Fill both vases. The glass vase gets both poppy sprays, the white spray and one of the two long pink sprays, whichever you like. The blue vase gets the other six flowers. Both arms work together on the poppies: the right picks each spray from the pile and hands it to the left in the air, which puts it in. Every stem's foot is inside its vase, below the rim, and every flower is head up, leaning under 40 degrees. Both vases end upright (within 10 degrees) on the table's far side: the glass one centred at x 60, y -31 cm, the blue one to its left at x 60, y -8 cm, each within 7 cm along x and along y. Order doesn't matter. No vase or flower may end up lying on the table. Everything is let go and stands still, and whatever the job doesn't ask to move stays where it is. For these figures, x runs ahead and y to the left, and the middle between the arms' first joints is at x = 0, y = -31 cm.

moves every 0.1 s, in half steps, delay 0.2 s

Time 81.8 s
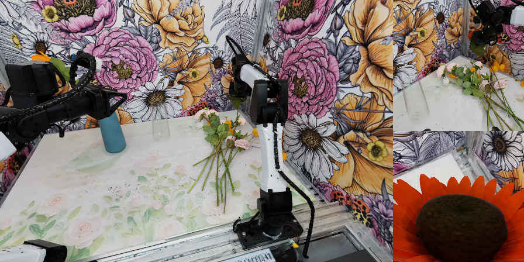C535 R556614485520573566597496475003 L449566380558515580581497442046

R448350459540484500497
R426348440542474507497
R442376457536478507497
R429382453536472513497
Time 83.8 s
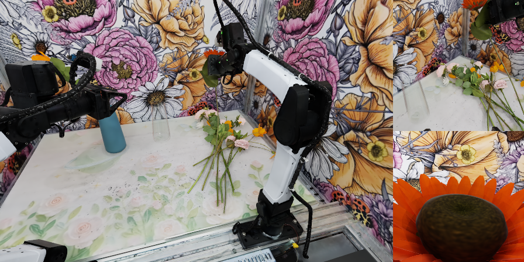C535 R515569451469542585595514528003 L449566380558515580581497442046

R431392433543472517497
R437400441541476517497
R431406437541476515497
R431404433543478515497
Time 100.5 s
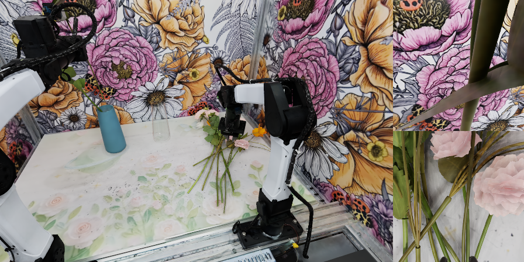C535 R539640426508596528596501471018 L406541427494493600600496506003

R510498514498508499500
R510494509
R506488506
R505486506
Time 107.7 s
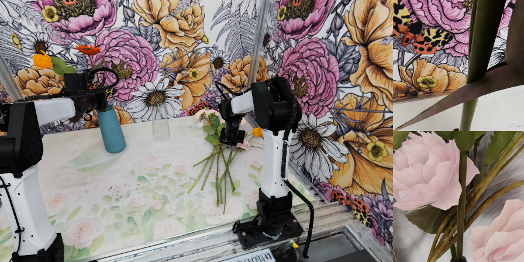C535 R544657434515595527594494467003 L402601446495534594600495507003

R507470504510502495498 L500500500497500501516
R510458509514502494498 L501506498
R507452511516502496498 L500508492
R505452512516502496498 L500506485
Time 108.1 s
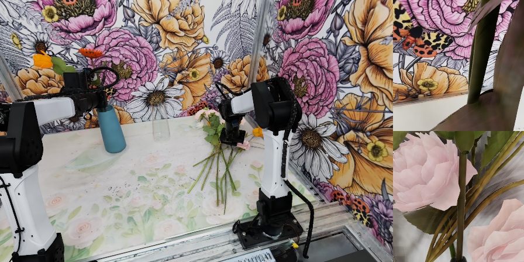C535 R544657434517595528594493466003 L402600447495533594600496506023

R501466509511502499498 L502498473
R500476506509502499498 L502492461494498500500
R498480506506502500498 L504478439494498498500
R498480506506502500498 L505460422
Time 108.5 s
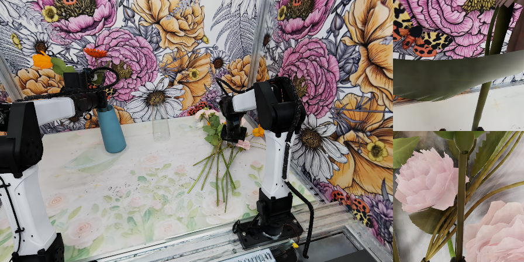C535 R545653435518593532594494465003 L402601446495534594600496506023

R498480506506502500498 L513444410500504500500
R498480506506500500498 L519440405503506499500
R496480505506500500498 L517462426500506500500
R496484505 L529476427499512497521
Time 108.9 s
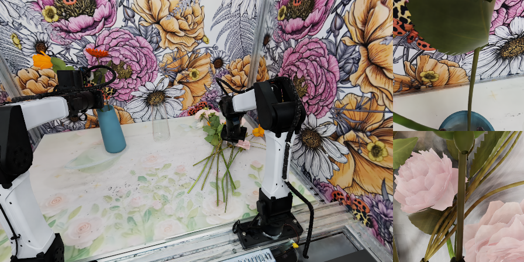C535 R546652435519593532593493465003 L403595437496535594600496506023

R497490503 L541484427498518499521
R499496502 L549488421498522499512
L561474418503526499500
L566466420505528497500
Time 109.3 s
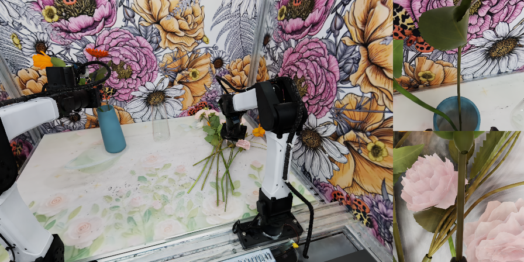C535 R545650435519592534593494465003 L406590427500533594600496501044

L569470419505530497500
L555484435503524499500
L555488435501524498500
L559490432501526498500
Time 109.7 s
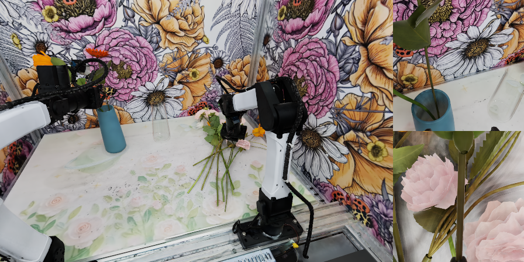C535 R545650435519592534593494465003 L415583417512528595599495488044

L565488424501528498500
L552488434501522498500
L552484434503522499500
L554488433500524500500
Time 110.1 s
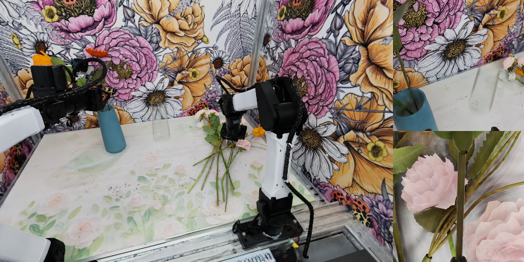C535 R545650435519592534593494465003 L423579409524525594597495477044

L563492423500528500500
L549496438500522500500
L547494435500522500500
L550494434500522500500
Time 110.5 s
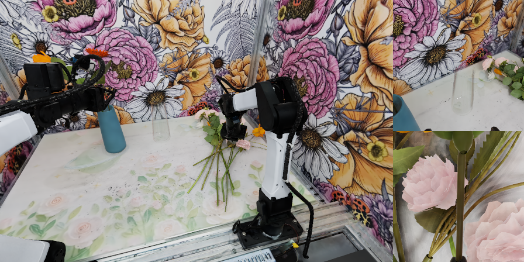C535 R545650435519592534593494465003 L431574400534522591594496466044

L557494430500526500500
L546496439500522500500
L537496447500518500500
L533502454498516499500
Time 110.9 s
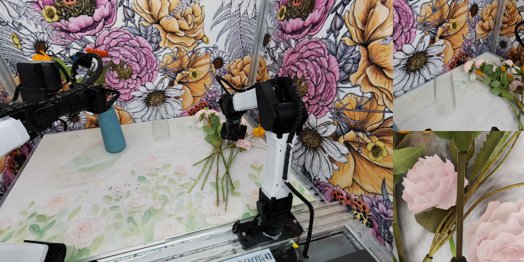C535 R545650435519592534593494465003 L439570392545518588589497455044

L533504456498514499500
L528502458500512500500
L522502463500510500500
L516506469498508499500
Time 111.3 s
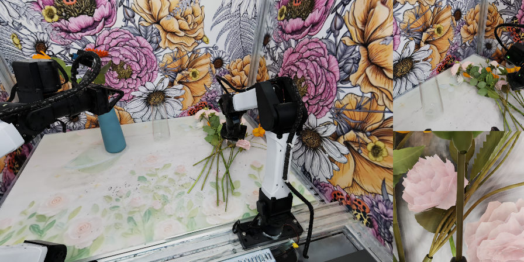C535 R545650435519592534593494465003 L444567387551516584586498448044

L512510474496506501500
L512510474496506501500
L513506473498506499500
L511500472500506500500
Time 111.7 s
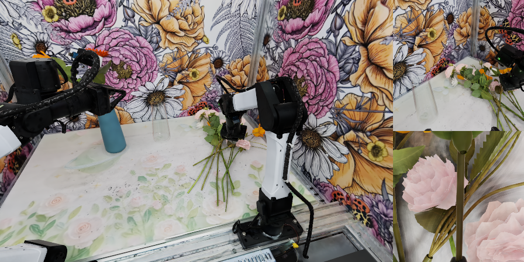C535 R545650435519592534593494465003 L447566384554515583584498445044

L508498473
L505504478
L503506484
L500506485
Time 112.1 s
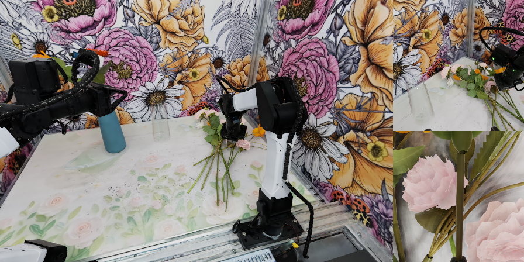C535 R545650435519592534593494465003 L449565382556515582582499443044

L500506485
L500506485
L499506489
L498508493
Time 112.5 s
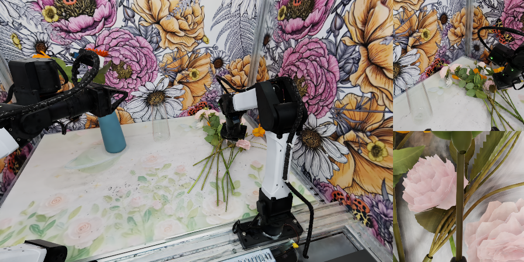C535 R545650435519592534593494465003 L449565381557515581582499443045

L498512499
L499512502
L499506502
hold
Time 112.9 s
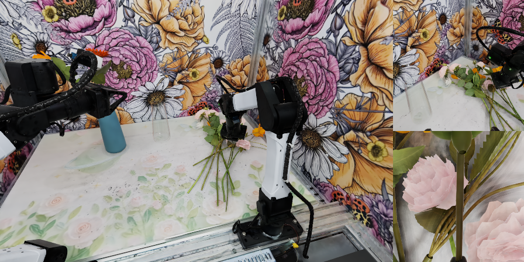C535 R545650435519592534593494465003 L449565380557515581582499443045

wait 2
R501500511
R504498520
R507492544502498501498
R513498560
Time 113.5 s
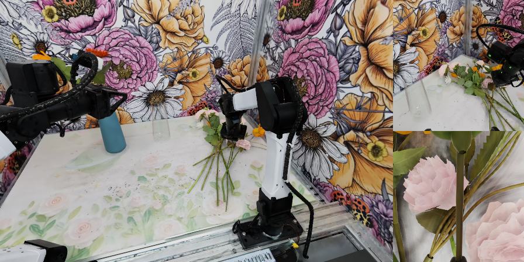C535 R545649436519592535593495465003 L449566380557516581582498443045

R514504576497496497498
R514510577495496496498
R510516562493496496498
R511510558495496496498
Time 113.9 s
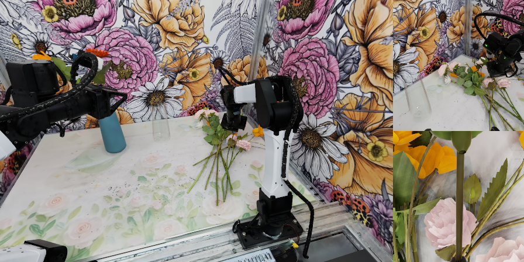C535 R546643448518590540593497464003 L449566380557516581582498443045

R513506560495496494498
R513506559497496495498
R514492569502498492498
R517482574507498492498
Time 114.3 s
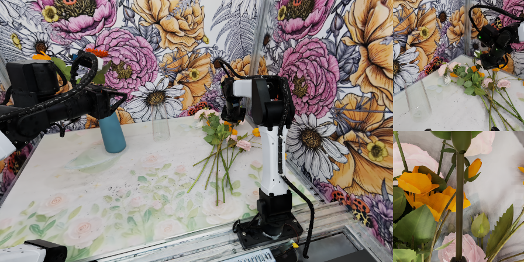C535 R547639460519588544594498465003 L449566380557516581582498443045

R518460577514500490498
R520446571519500487498
R520436550521502486498
R517432539523502486498
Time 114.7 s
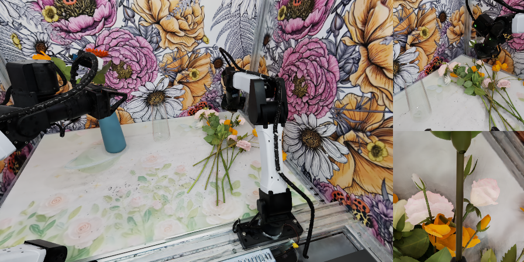C535 R548629473519583553594500466003 L449566380557516581582498443045

R512428516525502487498
R505406504529502486498
R488382492536496492498
R472370483541492496498
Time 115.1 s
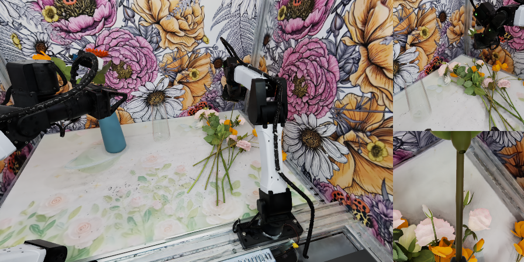C535 R550617478523575562594499466003 L449566380557516581582498443045

R439384475539482504498
R416404472537474507498
R411434477531472509498
R410454481524470511498
